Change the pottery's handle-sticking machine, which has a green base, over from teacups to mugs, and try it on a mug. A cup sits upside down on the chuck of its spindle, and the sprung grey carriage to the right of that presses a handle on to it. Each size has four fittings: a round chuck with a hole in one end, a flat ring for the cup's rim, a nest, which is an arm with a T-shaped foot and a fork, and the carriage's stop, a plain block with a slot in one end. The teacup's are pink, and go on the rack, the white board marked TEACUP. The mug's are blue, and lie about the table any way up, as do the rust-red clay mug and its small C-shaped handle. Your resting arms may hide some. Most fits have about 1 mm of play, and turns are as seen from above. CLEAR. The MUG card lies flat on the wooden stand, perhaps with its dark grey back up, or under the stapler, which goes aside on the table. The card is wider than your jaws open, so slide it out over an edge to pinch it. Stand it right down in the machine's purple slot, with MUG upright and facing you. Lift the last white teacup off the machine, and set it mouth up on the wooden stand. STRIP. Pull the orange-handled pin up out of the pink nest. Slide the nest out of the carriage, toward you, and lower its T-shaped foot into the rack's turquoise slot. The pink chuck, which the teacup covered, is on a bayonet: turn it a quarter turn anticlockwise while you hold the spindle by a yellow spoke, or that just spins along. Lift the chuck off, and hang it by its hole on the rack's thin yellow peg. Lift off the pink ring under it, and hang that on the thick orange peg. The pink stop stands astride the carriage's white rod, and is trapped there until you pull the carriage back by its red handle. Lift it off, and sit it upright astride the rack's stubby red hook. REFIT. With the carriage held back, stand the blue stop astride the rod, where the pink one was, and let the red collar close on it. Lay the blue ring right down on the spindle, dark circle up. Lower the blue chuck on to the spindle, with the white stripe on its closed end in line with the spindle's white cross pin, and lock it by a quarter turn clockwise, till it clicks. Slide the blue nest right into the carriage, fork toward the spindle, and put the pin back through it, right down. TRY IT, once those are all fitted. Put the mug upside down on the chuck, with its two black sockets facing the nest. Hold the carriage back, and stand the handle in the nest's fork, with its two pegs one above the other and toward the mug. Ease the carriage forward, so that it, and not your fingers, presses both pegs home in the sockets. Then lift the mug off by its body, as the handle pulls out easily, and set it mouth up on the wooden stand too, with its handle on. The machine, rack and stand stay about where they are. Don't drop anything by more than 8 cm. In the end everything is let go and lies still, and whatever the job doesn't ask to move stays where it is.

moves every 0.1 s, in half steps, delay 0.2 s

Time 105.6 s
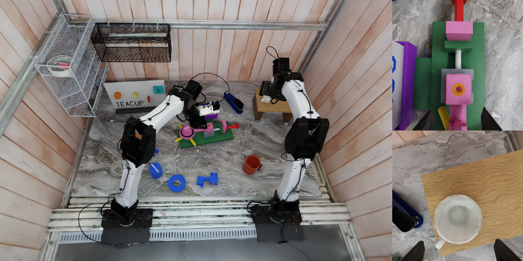C557 R598693425514587547596500472076 L522709393549587510522498402050

L511516502
L520532506502502503500
L528544506
L530556509
L524566515
L517576518497496507500
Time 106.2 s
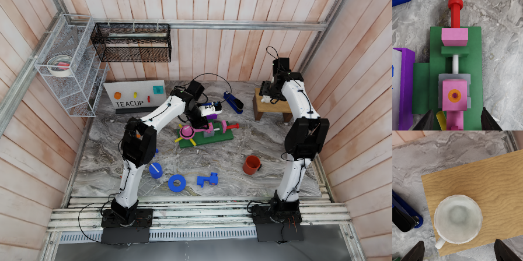C557 R598693425514587547596500472076 L525708392550586510520500402050

L510576515498496508500
L509568513498496508500
L507556510497496507487
L503554508497496507487
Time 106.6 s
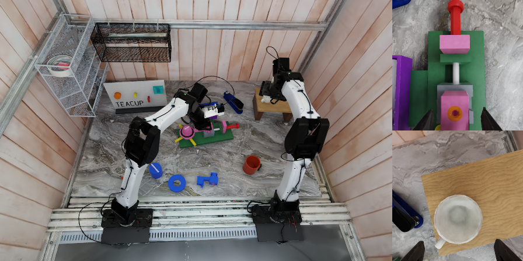C557 R598693425514587547596500472076 L528713393551586511519501402050

L498552508496496508492
L497550507496498508500
L496550505496498508500
L496550505496498508500
